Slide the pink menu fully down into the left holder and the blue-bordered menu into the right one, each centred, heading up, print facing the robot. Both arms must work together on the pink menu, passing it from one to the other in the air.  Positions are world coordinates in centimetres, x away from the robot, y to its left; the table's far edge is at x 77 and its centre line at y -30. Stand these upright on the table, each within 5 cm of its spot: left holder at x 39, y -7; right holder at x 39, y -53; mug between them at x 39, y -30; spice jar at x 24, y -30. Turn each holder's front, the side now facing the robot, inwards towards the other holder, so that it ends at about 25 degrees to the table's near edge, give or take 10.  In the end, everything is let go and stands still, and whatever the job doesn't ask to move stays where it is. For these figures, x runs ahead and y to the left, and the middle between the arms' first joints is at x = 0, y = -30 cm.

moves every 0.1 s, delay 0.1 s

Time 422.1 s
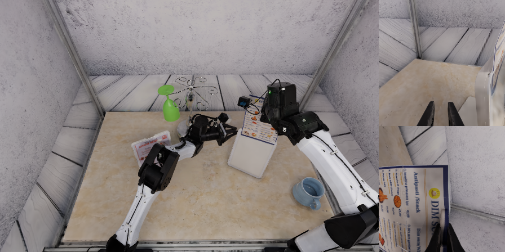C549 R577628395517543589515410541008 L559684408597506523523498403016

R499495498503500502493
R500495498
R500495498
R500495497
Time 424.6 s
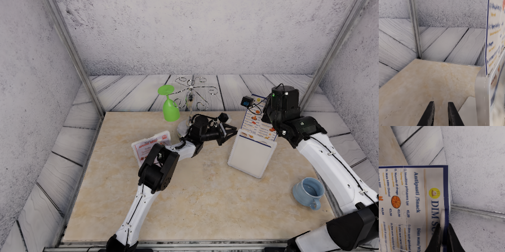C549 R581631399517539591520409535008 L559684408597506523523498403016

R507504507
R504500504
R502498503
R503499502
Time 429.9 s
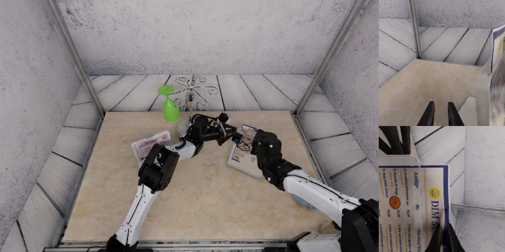C549 R577665390517527595515404525008 L559684408597506523523498403016

R500504499
R500503499
R500503499
R500503499
R500502499
R500502500
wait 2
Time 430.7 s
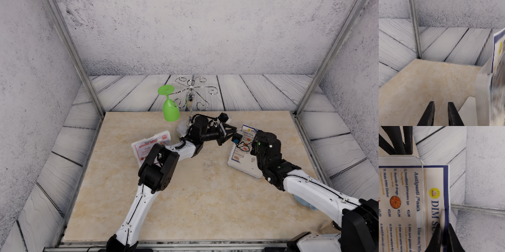C549 R577665389517528594515405526008 L559684408597506523523498403016

hold
hold
hold
hold
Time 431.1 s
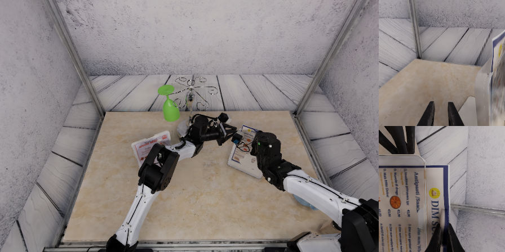C549 R577666389517529594514405527008 L559684408597506523523498403016

hold
R500498501
R500498501
R500498501
R500497501
R500497501
R500497501
R499493498501501501514 L494499498500497500500
R499489495501501502513 L488497496500493500500
R497484483500504505511 L477492491500487500500
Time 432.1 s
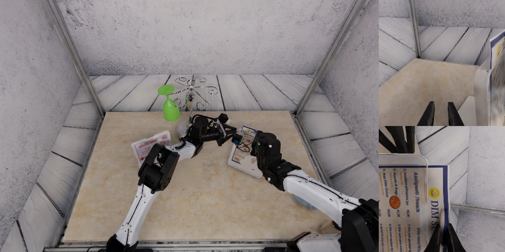C549 R577666389517530594514405528015 L559686407597507524524497403016

R496477472499508508500 L470479490503481499500
R499473470500510509500 L468469485505481498500
R504474474500512510500 L468465482506482498500
R510482478499512508500 L472469480505485499500
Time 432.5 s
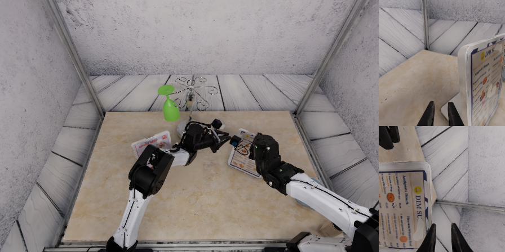C549 R574662382518533593521407529020 L549686401592511538538495408016

R514491480497513509500 L474476476503487500500
R517493481497513510500 L474480474502488501500
R520492482498514511500 L473483472501489501500
R516490486499511509500 L480485481501491501500
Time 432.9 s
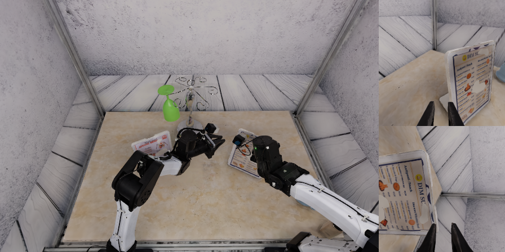C549 R577662377524538589531410530020 L540680391587512548549496413016

R517490486499511509505 L481485481501492501500
R519491486499512510505 L479488479500491502500
R522492484499513512500 L474492471499490503500
R519491487500512510500 L480493479499492503500
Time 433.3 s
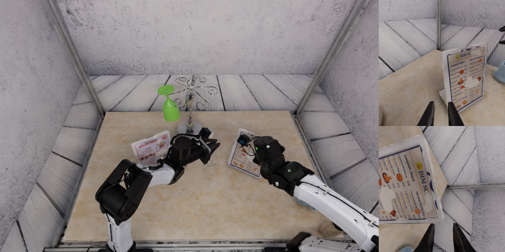C549 R580663373528544585542414531025 L533675383583513555555497417016

R520491487500512510500 L479493480499492503500
R520492486499513511500 L476497479498491504500
R523492484499514512500 L471500471496490505500
R519491487500511510500 L479499479497492504500
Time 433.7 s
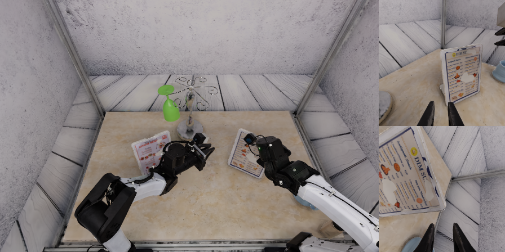C549 R585663369533549581553420528025 L526671374578514560561498421016

R519493486499511510505 L476498482497492504500
R518495486498511511505 L472504482495491505500
R520495484497512513500 L465507476494490506500
R515493487499509510500 L475505483495493505500
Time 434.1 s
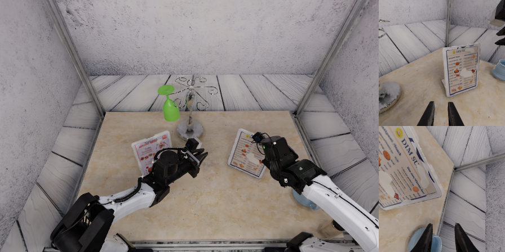C549 R591664365537554575562425523029 L518667366574516566567499425016

R515494486499509511500 L474506486495493505500
R515495485498510512500 L470511487494492506500
R519495484497512513500 L461513482493491506500
R519495482497512514506 L456509483494490505500
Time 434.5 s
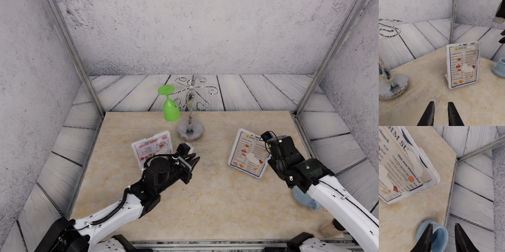C549 R596664362539560570571433519029 L510665359570517569571499429016

R518496481497512514506 L453509488494490505500
R518497480497512514500 L453514490492490506500
R512496485498509511500 L467518493492493506500
R512497485498508510500 L469519491491495506500
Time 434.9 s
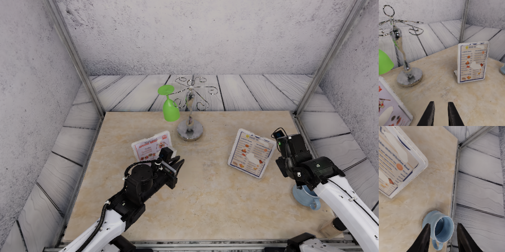C549 R602665357539568562581443511034 L495661355561517577578499438016

R512497485498508511500 L467519490491495506500
R516496483498510512500 L459518489491494506500
R512494487499508510500 L470515489493497505500
R511495486498509511505 L472515488493498504500
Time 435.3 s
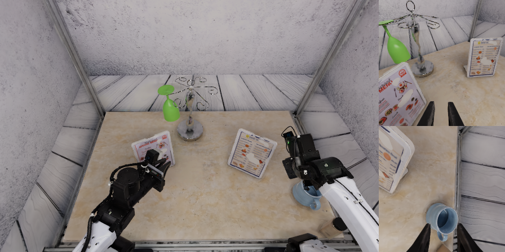C549 R606666354538573556587451505034 L483661352553520582584500445016

R513497484497509512505 L471517487491499504500
R515498483497511513500 L466515487492497504500
R516504484496512515500 L472511487493499503500
R515509486496513517500 L480509487493502503500
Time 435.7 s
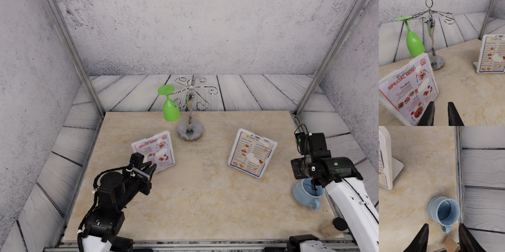C549 R612667350536579549592461495039 L471663350546524586588500453016

R515518491495515519500 L491506490495504502500
R512527497495515520500 L500500492497505501500
R508536504494514520500 L506496494499505500500
R505539507495513519500 L505494496500504500500
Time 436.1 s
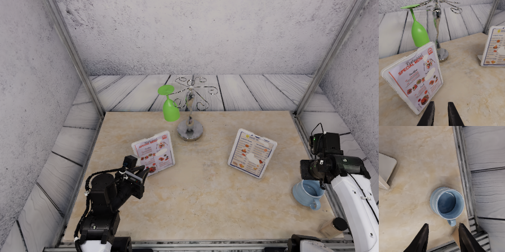C549 R618674347530587539595476480039 L466666348544530585589499454016

R502532509497510515500 L504492497
R502524510500509513500 L503492498
R502518510501508510500 L502493499
R503516509501507509500 L501497499
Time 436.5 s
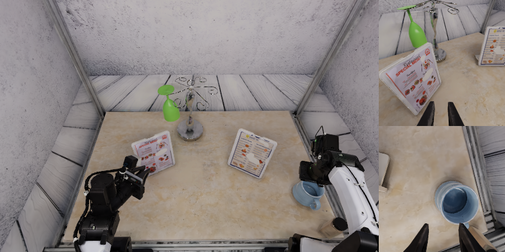C549 R620685349522593530595488470039 L466665347546529584588500452016

R502514507500506508500
R502512505500505507500
R501508504500504505500
R501507503499503504500
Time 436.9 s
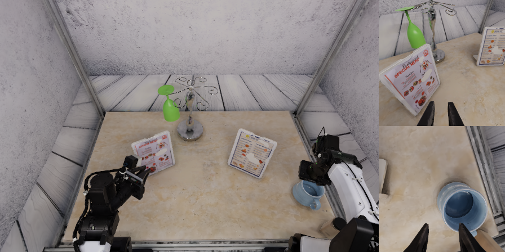C549 R622689351517594529593494464039 L467664347547529583587500451016

R501508502499503504500
R502509502499503504500
R502509502499503505500
R501507501499503504500
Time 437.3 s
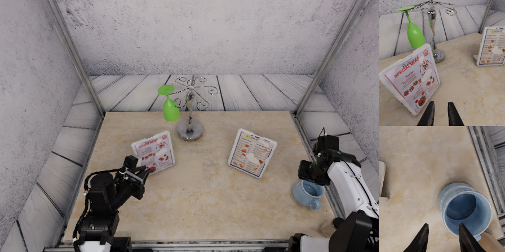C549 R622692352515595528592497461039 L467664347547529583587500451016

R500504500499502503500
R499502499
R499502499
R499502499
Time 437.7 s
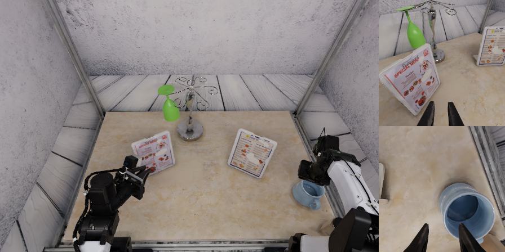C549 R622693352514595527591498459039 L467665347547529583587499451016

R499502498
R499501498
R500501498
hold
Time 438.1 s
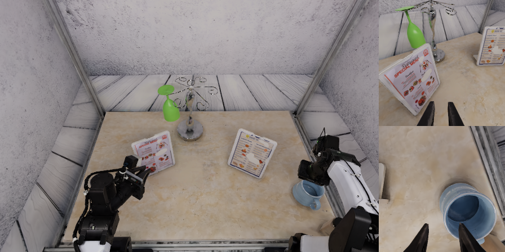C549 R622693352513595527591499459039 L467665347547529583587499451016

hold
hold
hold
R501509501
R502518504
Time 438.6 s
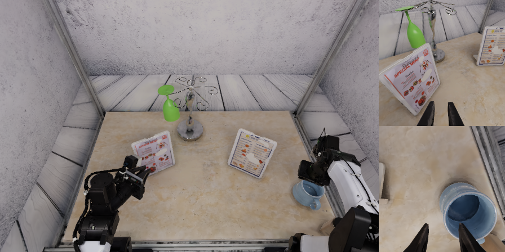C549 R622693352513596527591499459039 L467665347547529583587499451016

R502527506
R503529508
R503525510503499499500
R504521511505499498500
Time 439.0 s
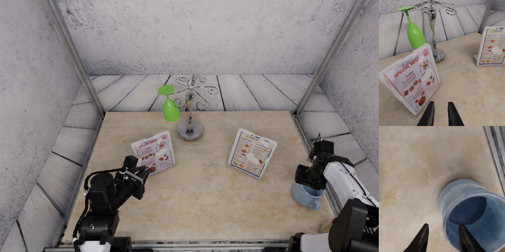C549 R622702351511597522591499459039 L467665347547529583587499451016

R504514511505499498500
R504509510505500498500
R503503509505500498493
R503501508504499498493
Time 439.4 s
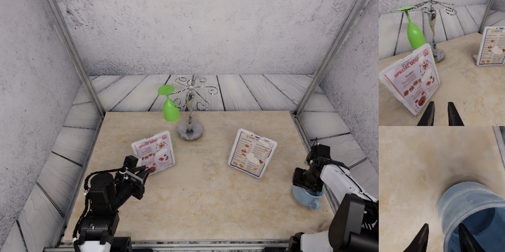C549 R622708352512597523591499459038 L467665347547529583587499451016

R502500506503499499490
R502499505502499499494
R502499504502499499471
R502499504502499499474
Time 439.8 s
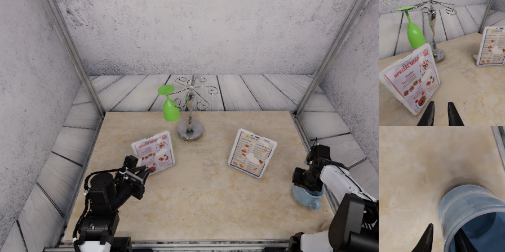C549 R623708352512596525591499459019 L467665347547529583587499451016

R501499504502499499489
R501499504502499499493
R501499504502499499493
R501499504502499499493
R501493504
R501486504
R501480504
R501474504
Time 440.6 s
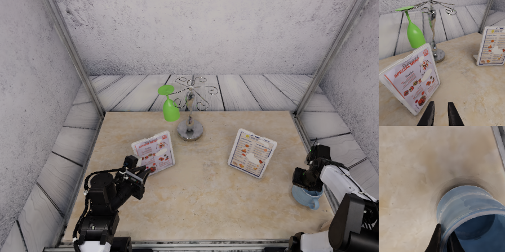C549 R622708352511596525591500459008 L467665347547529583587499451016

R502475505
R503478505503500498493
R503482504503500497493
R503483504503500497493
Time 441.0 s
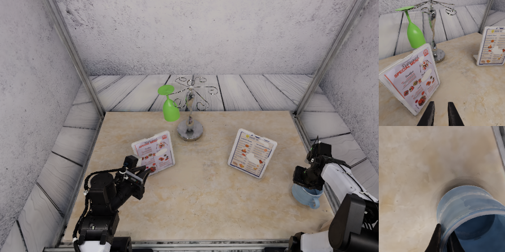C549 R622706352510597524591501459008 L467665347547529583587499451016

R504483505503500497493
R504483506504500497493
R504484506504500497493
R503489503503500497493
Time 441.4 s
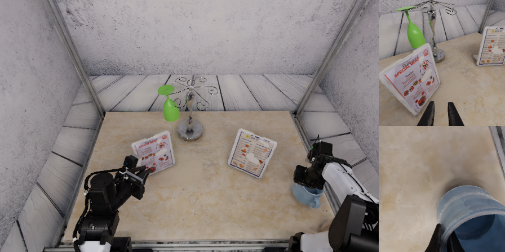C549 R622704353510596525591501459008 L467665347547529583587499451016

R502496501
R502500499
R502502499
hold
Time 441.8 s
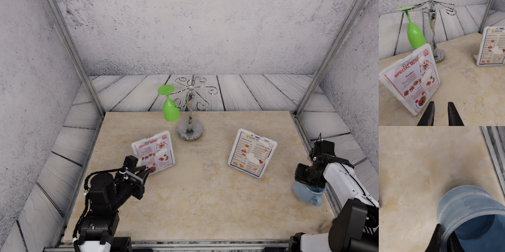C549 R623702353512596527591500459008 L467665347547529583587499451016

hold
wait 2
R491501496500499500493
R482500491500498500493
R470500483500497501493
